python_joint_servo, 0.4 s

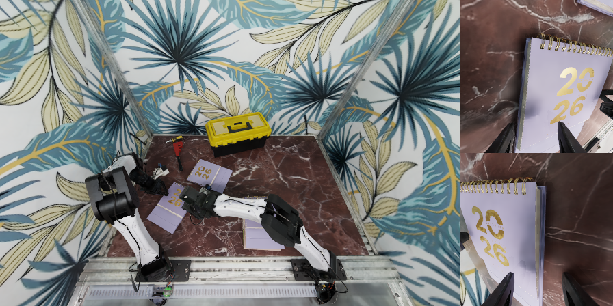R joints 66 137 106 -24 2 91, 241 236 27, 25 51 -82, -36 -74 -57, 51. L joints 25 119 85 -74 23 44, 309 376 39, -12 -47 -87, -24 -84 49, 47. Camera -35 58 797, 62 -2 -78, -1 -100 1
right.servo_j([1.151, 2.384, 1.847, -0.420, 0.041, 1.595])
right.gripper.move(0.051)
left.servo_j([0.430, 2.083, 1.480, -1.287, 0.395, 0.762])
left.gripper.move(0.047)

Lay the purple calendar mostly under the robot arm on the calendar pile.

right.servo_j([1.148, 2.431, 1.835, -0.393, 0.029, 1.578])
left.servo_j([0.427, 2.112, 1.438, -1.238, 0.406, 0.743])
